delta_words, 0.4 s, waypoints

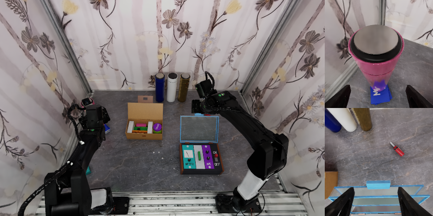R 211 667 531, 0 85 52, 100 2 -3, 69. L -350 688 498, -45 48 75, 86 1 51, 85. Camera 882, 1 78 62, 100 -1 0

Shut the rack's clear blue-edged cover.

R right 4 down 10 near 9 tipnear 3 tipright 1 open 1 L right 0 tipaway 0 open 1
